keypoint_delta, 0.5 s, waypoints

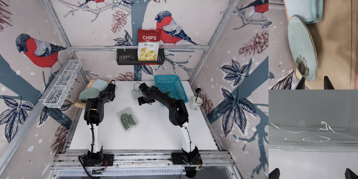R 98 843 544, -6 97 24, 97 0 25, 90. L -320 834 602, -72 58 37, 53 81 -25, 27. Camera 898, 0 77 64, 100 0 0

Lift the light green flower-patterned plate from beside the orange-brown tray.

R501502501495500499504500501 L493510498491496492490486494
